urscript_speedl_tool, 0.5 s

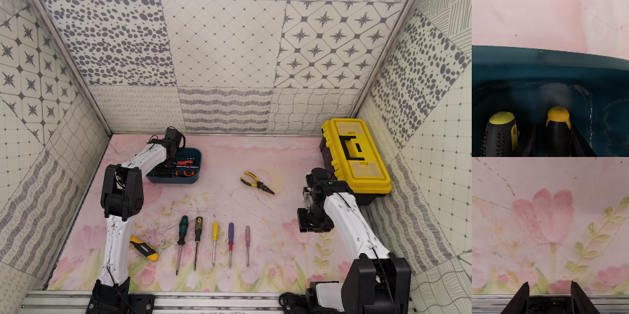R 254 789 328, 0 100 -1, 100 0 0, 45. L -314 879 652, -40 85 34, 2 -36 93, 36. Camera 902, 1 78 63, 100 -1 0

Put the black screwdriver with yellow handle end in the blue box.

speedl(in_tool([0.000, 0.000, 0.000, 0.00, 0.00, 0.00]), a=5) # right
rq_move(131) # right
speedl(in_tool([0.045, 0.017, -0.093, 0.04, 0.01, 0.03]), a=5) # left
rq_move(160) # left
